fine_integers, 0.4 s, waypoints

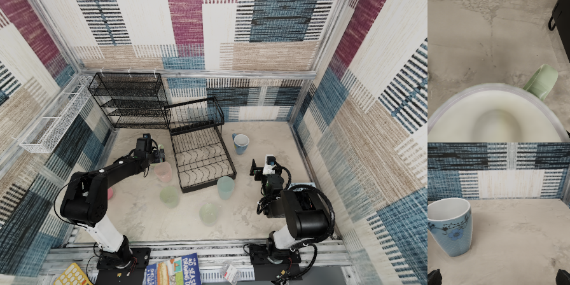R 366 -308 123, 99 -5 -12, -5 -100 -1, 93. L 457 251 80, 69 7 -72, 10 -99 0, 93. Camera -116 -62 882, 63 -1 -78, -3 -100 -1
36580,-30848,12290,23297,-637,20663,9300,45654,25101,7983,-28697,-1489,-11617,9300

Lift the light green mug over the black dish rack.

36580,-30848,12293,23296,-638,20665,9300,45951,25077,8088,-28708,-1352,-11772,9300
